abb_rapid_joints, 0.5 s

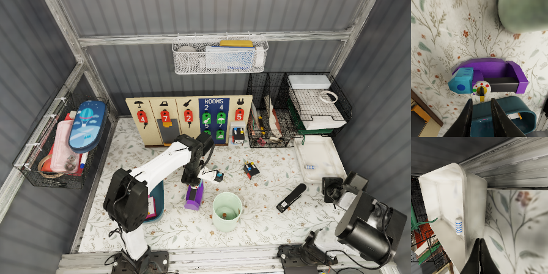R joints -42 79 23 7 -17 60, 264 -469 38, 65 -17 -74, -74 3 -67, 0. L joints -37 104 85 -71 -2 66, 268 103 120, 0 1 -100, -97 25 0, 27. Camera -112 57 900, 61 -1 -79, -4 -100 -2
T_ROB_R: MoveAbsJ [-42.4,79.3,22.7,6.8,-17.4,60.2], vmax, fine, tool0;
T_ROB_R: g_MoveTo 0.0;
T_ROB_L: MoveAbsJ [-37.5,104.4,85.4,-71.1,-1.5,66.3], vmax, fine, tool0;
T_ROB_L: g_MoveTo 26.8;

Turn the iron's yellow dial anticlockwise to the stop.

T_ROB_R: MoveAbsJ [-33.9,97.3,31.2,28.2,-15.4,71.1], vmax, fine, tool0;
T_ROB_L: MoveAbsJ [-37.6,105.5,82.9,-68.4,-1.6,65.2], vmax, fine, tool0;
T_ROB_L: g_MoveTo 12.1;
